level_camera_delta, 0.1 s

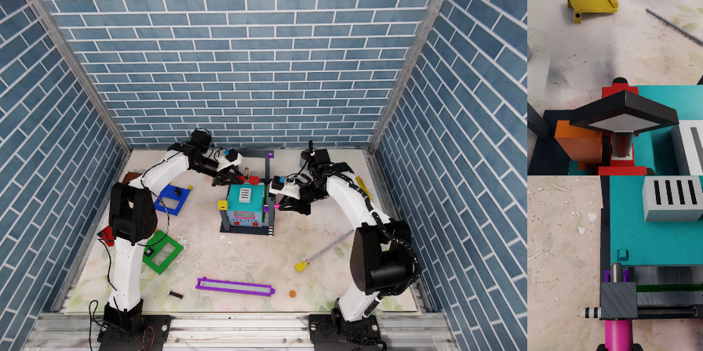R 50 703 439, -70 71 6, 8 -1 100, 14. L -97 718 563, 87 50 -7, -7 0 -100, 25. Camera 875, -1 78 63, 100 2 0

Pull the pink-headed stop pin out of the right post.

R517500498499501500497 L500500500500500500475
